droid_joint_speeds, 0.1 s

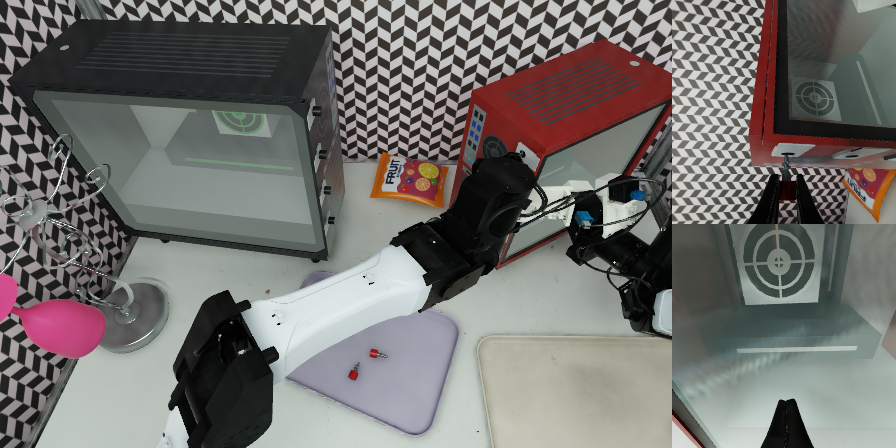R joints -17 112 49 55 -47 -5, 489 -321 152, 86 50 -11, 50 -86 -2, 0. L joints -55 132 119 5 -29 76, 454 -196 293, 89 -43 -14, -20 -11 -97, 13. Camera 2 -2 725, 62 9 -78, 5 -100 -8

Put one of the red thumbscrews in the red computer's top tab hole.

[0.00, 0.00, 0.00, 0.00, 0.00, 0.00, 1.00, 0.00, 0.01, 0.03, -0.02, 0.00, 0.01, 0.93]
